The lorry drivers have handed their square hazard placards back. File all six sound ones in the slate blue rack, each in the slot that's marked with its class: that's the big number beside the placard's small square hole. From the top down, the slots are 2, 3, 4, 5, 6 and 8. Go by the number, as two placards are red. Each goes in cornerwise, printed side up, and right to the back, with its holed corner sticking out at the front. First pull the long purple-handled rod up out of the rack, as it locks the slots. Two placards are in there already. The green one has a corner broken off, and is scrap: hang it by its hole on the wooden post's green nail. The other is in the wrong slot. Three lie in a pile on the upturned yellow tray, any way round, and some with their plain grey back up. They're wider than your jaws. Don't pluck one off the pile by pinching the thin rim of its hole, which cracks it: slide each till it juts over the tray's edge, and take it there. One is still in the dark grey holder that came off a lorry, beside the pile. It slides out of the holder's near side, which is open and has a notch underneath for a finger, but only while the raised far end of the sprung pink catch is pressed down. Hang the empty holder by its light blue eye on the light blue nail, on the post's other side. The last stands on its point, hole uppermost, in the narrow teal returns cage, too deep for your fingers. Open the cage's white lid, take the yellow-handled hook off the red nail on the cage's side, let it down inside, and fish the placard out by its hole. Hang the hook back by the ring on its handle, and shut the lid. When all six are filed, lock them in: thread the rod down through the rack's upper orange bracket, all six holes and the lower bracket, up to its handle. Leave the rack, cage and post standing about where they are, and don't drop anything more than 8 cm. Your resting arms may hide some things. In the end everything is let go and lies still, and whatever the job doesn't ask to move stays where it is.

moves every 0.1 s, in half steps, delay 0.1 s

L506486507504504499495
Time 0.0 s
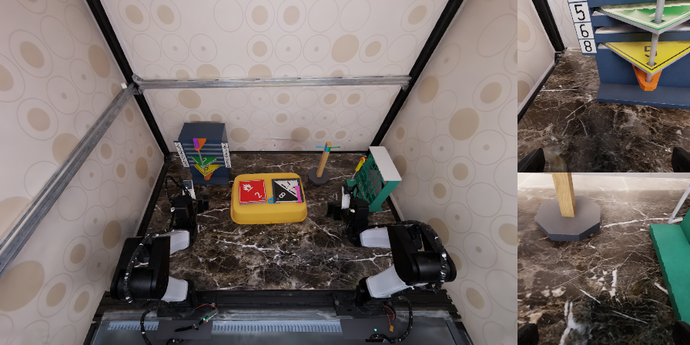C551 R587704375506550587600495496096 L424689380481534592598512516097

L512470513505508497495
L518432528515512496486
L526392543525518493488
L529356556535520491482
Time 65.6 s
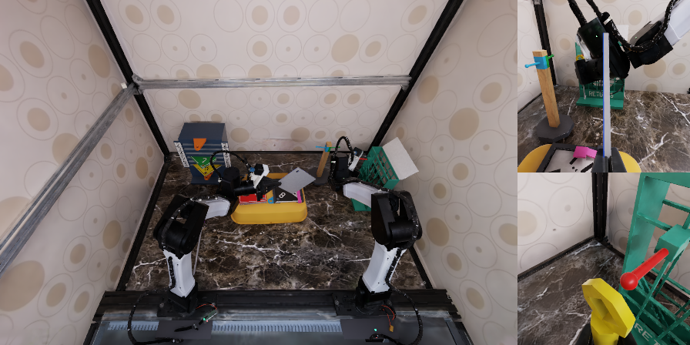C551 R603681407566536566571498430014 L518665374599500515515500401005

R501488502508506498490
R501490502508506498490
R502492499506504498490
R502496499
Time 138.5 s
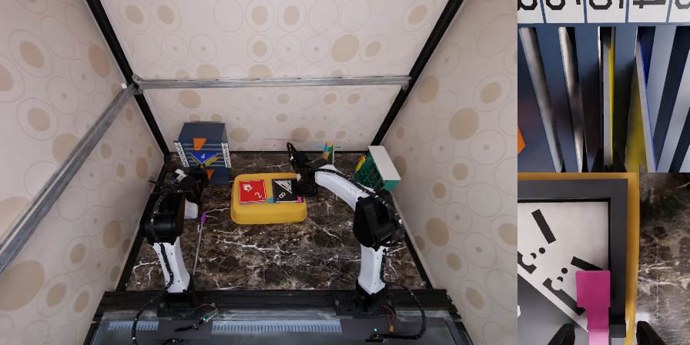C551 R541696380499597524600500502044 L434678414505499600500400499005

L502506501
L504506501
R500500500500500500495 L504506501
R500500500500500500495 L502506501
R502500499500500500492 L502504501
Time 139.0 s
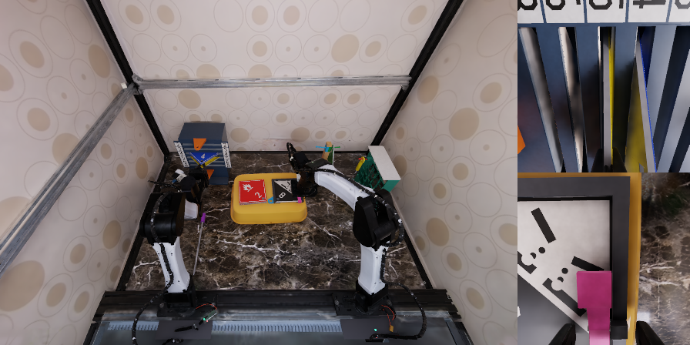C551 R541696380499597524600501502040 L434678414505499600500400499005

R500500500500500500492 L502506501
R500500500500500500492 L504506501
R500500500500500500492 L504506501
R502498499500500500492 L504506501
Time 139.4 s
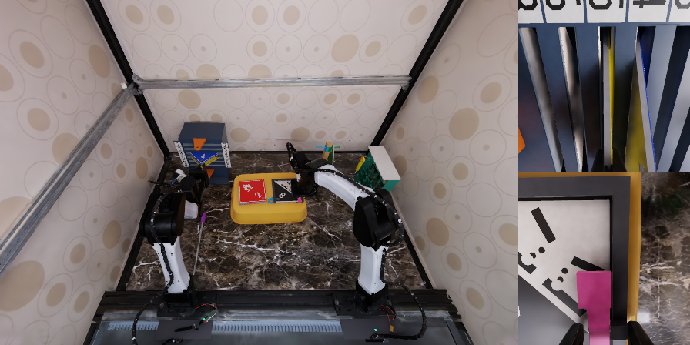C551 R541696380499597524600501502029 L434678414505499600500400499005

R500500500500500500492 L502506501
R500498500500500500493 L502506501
R500498500500500500495 L502504501
R500498500500500500495 L502504501
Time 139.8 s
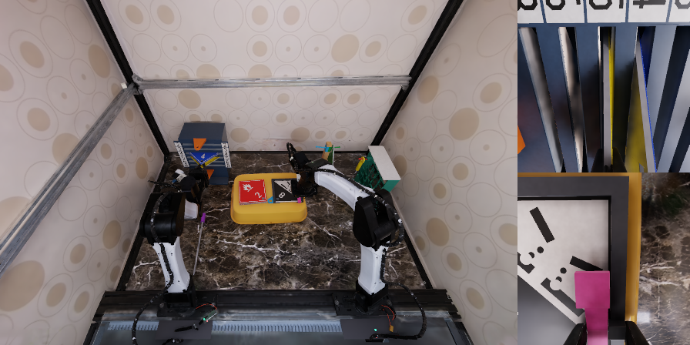C551 R541696380499597524600501502027 L434678414505499600500400499005

R500498485502500499506 L504506501
R501498471 L504506501
R503500456 L504504501
R506500443 L502506501
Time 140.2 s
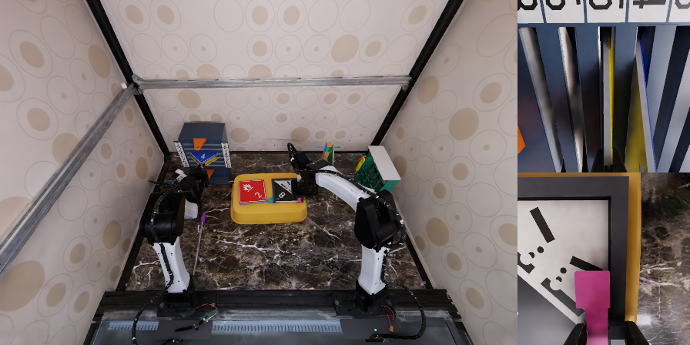C551 R542696379498596526600502502027 L434678414505499600500400499005

R504500437 L502504501
R502500435 L502506501
R502500435494502500500 L504504501
R501500434494502500500 L504506501
